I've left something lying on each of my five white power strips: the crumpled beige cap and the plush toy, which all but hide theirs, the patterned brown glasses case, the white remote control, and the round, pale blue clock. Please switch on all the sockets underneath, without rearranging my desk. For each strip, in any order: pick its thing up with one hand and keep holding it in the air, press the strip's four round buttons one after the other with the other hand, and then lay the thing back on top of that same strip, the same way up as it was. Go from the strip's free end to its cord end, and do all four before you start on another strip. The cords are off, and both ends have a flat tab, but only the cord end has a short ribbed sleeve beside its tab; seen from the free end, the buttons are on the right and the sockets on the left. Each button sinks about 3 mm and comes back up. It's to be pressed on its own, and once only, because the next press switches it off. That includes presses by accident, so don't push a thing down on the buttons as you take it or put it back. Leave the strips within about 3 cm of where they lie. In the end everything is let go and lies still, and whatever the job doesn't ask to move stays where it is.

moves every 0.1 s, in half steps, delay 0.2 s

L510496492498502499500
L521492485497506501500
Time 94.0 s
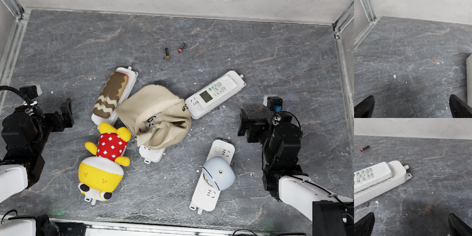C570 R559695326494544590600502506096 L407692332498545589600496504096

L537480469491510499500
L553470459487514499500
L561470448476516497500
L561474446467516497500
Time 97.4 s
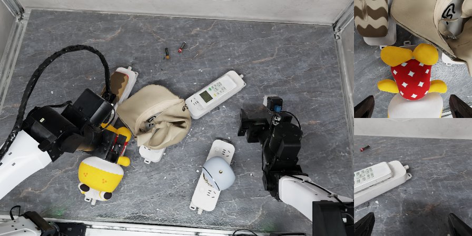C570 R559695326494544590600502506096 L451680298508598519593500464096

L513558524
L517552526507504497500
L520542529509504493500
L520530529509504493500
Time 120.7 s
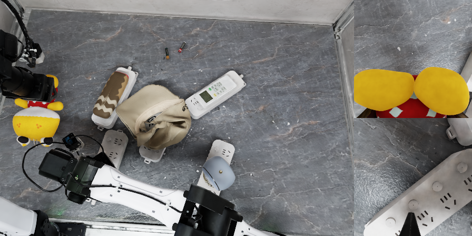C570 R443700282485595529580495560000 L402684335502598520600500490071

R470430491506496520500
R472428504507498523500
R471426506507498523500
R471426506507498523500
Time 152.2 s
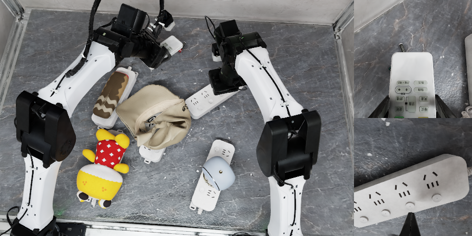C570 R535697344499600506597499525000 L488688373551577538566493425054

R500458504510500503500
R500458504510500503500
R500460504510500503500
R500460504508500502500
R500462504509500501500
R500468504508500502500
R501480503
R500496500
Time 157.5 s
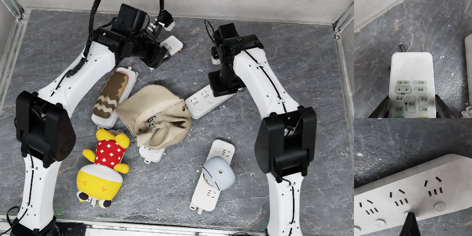C570 R537701345500600504597499523000 L488688373551577538566493425054

R524450519512508503500
R508460507507504500500
R501460505507502500500
R500460504507502500500
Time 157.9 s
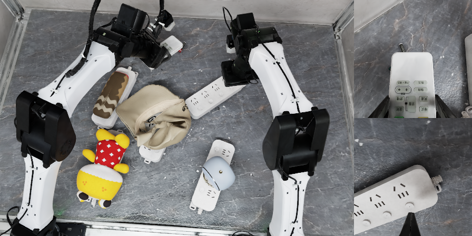C570 R543697350499599510599499517000 L488688373551577538566493425054

R500458504509502501500
R500456504509502501500
R500456504509502501500
R500458504509500501500
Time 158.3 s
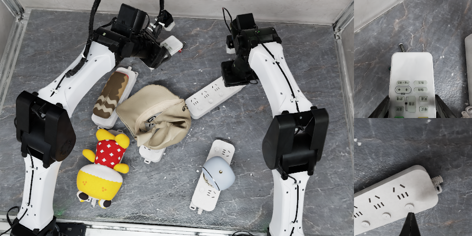C570 R543697350499600509599499517000 L488688373551577538566493425054

R501464503506500501500
R500470500
R500474500
R500482500
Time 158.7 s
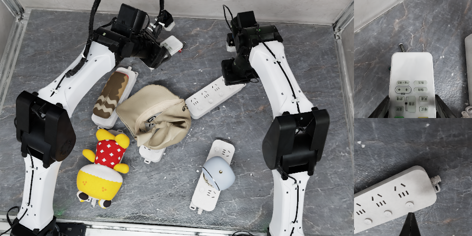C570 R543695351499599511599499517000 L488688373551577538566493425054

R500492500
hold
R500508500
R500510500
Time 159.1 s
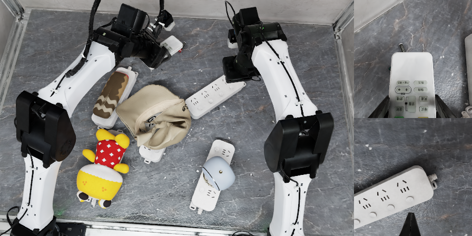C570 R543691351498599513599499517000 L488688373551577538566493425054

R500508500
R500508500
R500508500
R500508500
R500508500
R500508500
R501522498496500500500
R502536497492500498500
R502548497489500498500
R501560494486500496500
R501566494485500498500
R502562492486500496500
R501552494488500497500
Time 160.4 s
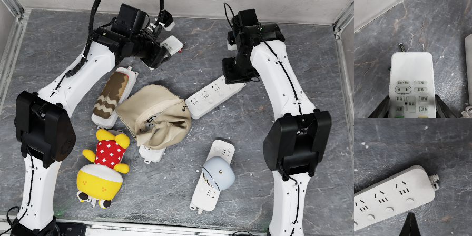C570 R543695350499599511599499517000 L488688373551577538566493425054

R501546494489500498500
R501546494491500499500
R502546492492500498500
R501540494494500499500
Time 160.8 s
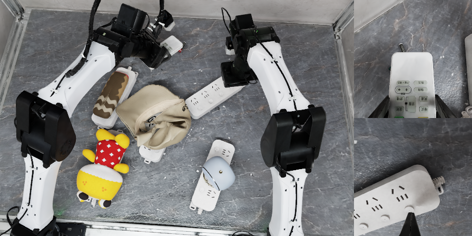C570 R544699350499600507599499517000 L488688373551577538566493425054

R501536494494500499500
R500528496
R500528496
R500528496
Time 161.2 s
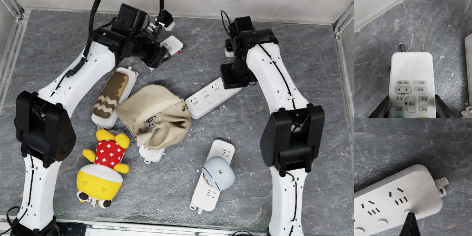C570 R544701349500600506599499517000 L488688373551577538566493425054

R500528496
R501526494
R500520496
R500516496
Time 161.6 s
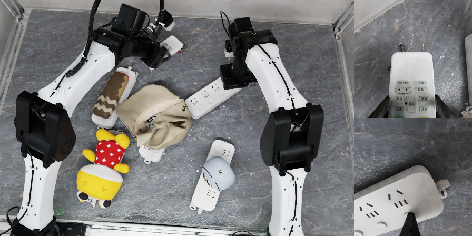C570 R544702349500600505599499517000 L488688373551577538566493425054

R500514496
R500514496
R500514496
R500512496
R500512496
R500512496
R500512496
R500512496
R500512496
R500512496
R500494496
R500478496 L499500502
R501448494
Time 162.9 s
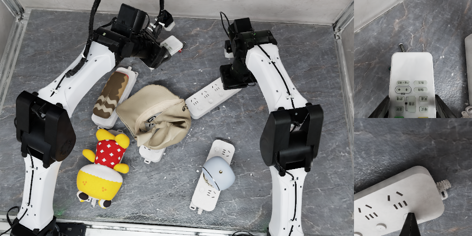C570 R544703349500600505599499517000 L488688373551577538566493425054

R501418494
R507386481502506501500
R512364468503512502500
R521380445502520501500 L515494490500502500500
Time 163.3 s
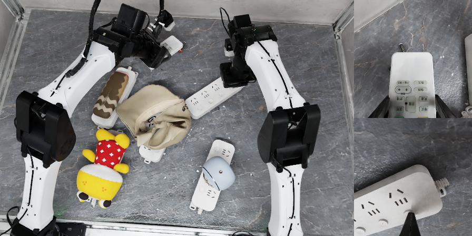C570 R543700350500600503599500517000 L488688373551577538566493425054

R527388437506524501500 L531488479500506500500
R532396428511530502500 L559476461500508500500
R537398431517534503500 L587466440500512500500
R542406439523538504500 L609462423500512500500
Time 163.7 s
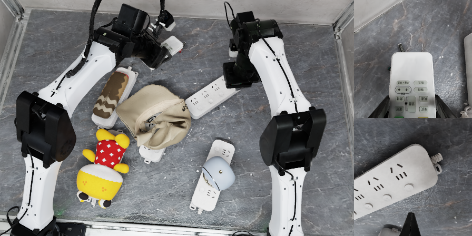C570 R545693342501600496600499510000 L490688372551577537565493425054

R544416442526540504500 L615460418500512500500
R540424445526538504500 L611468420500506500500
R536428447524536503500 L605476426500502500500
R531430460524528503500 L597504432499500502500
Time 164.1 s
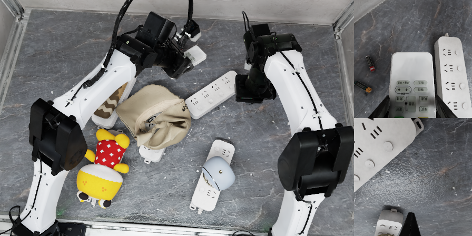C570 R551688328501600494600499493000 L508684360555577532558493419054

R527432467522522502500 L595534436
R518438485521514503500 L569572455497496505500
R512444496520510502500 L547602477497494505500
R507448504520506502500 L520608498498492503500
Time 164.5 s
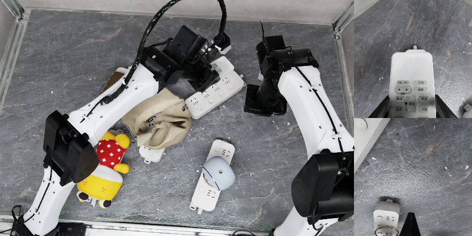C570 R555685320501600496598499480000 L526680347558576530553493416054

R506450506518504501500 L504604512499492502500
R504448505518504501500 L499586518502492501500
R505448503518504501500 L501568517503494499500
R505450503515504502500 L500556516503494499500
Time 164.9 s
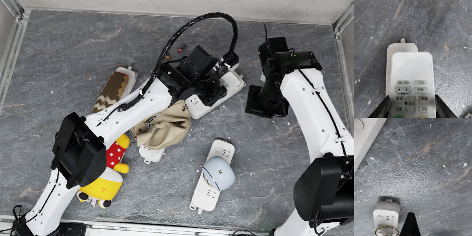C570 R556685319501600497598499478000 L530692342557577528553492416054

R505460503513502501500 L501554514
R502478504506500501500 L497550512
R498492503 L494548510
L493546508500496504500
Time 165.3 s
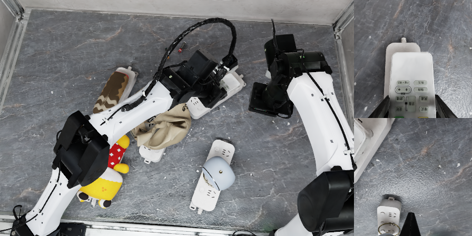C570 R557679319500600504597501477000 L531695343558576530554492416054

L491544507499496506500
R499506497 L491542507499496506500
R500506500 L491542507499496506500
R500506500 L491540504497496505500
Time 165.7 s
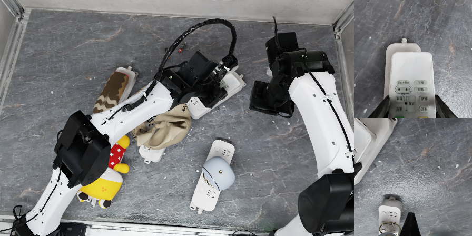C570 R557678320500600506597501477000 L532696344558575531554492416054

R500506500 L493526503
R500506500 L495510504
R500506500 L498498503
R500506500
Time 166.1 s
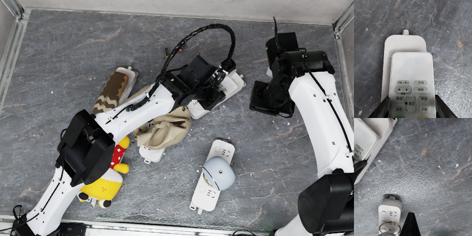C570 R557678320500600505597501477000 L531701344556577531555493417054

R500506500
R500506500
R500504500
hold
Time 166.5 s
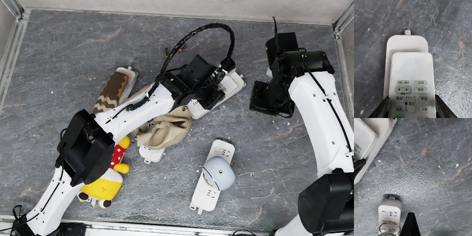C570 R557678320500600505597501477000 L530701344556577531556493417054

hold
hold
L500500500500502500537
L500500500500502500537
L500500500500502500522
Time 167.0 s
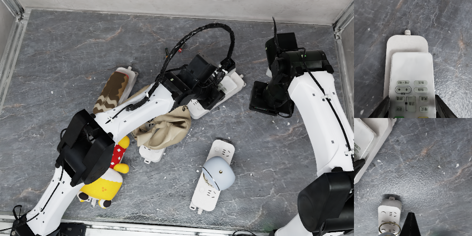C570 R557678320500600504597501477000 L530701344556577531556493417061

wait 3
L494482494
L486464492
L469426481
L454386472
L430362437506500513500
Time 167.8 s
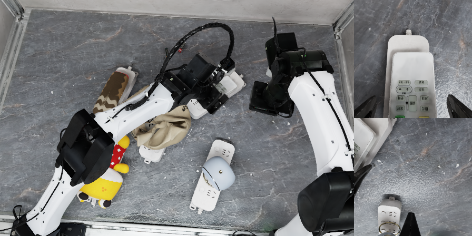C570 R557678320500600504597501477000 L530701345555578531556493418090

L419346409514500523500
L406370380520502540500
L404406365522502553500
L399446353522504565500
